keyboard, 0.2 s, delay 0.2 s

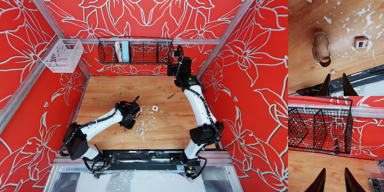R 189 500 541, -13 40 91, 99 0 14, 35. L -109 760 197, 0 100 -10, 91 -4 -42, 25. Camera 850, 1 86 51, 100 -1 0

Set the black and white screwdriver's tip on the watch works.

L> d5 w1 i2 j4 x1
